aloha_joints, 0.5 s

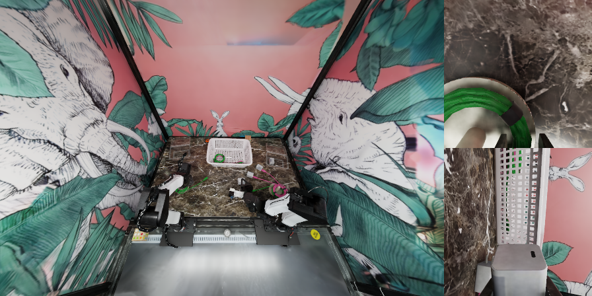R joints 67 87 13 50 52 -69, 236 -89 102, 95 19 -26, 26 1 97, 35. L joints -4 81 35 -29 -10 -29, 259 306 29, 29 14 -95, 42 -91 0, 26. Camera -119 63 900, 63 -1 -77, 0 -100 2
[-0.070, 1.410, 0.618, -0.497, -0.173, -0.499, 0.28, 1.173, 1.515, 0.223, 0.881, 0.907, -1.206, 0.37]

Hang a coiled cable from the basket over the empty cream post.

[-0.077, 1.296, 0.754, -0.729, -0.162, -0.483, 0.28, 1.173, 1.515, 0.224, 0.881, 0.907, -1.206, 0.20]
